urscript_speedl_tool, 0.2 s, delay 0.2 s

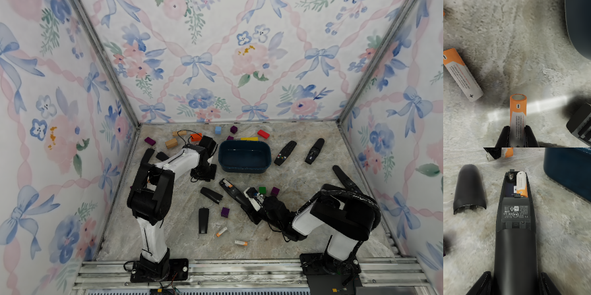R 88 866 358, -61 51 61, 70 0 71, 39. L -84 844 473, 10 98 16, 98 -6 -21, 13. Camera 882, -2 80 61, 100 2 0

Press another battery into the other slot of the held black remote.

speedl(in_tool([0.000, 0.000, 0.000, 0.00, 0.00, 0.00]), a=5) # right
rq_move(255) # right
speedl(in_tool([-0.025, 0.051, -0.014, -0.13, -0.08, -0.71]), a=5) # left
rq_move(255) # left
